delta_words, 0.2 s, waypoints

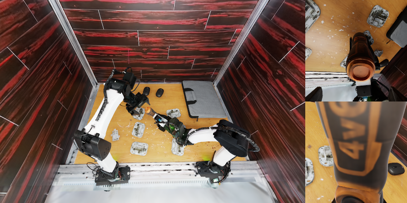R 46 736 418, -60 28 75, 61 -45 65, 41. L -44 594 393, 50 87 8, 71 -46 53, 76. Camera 862, 1 80 60, 100 -1 0

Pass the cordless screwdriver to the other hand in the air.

R close 41 L right 17 down 29 away 14 tipaway 1 open 1
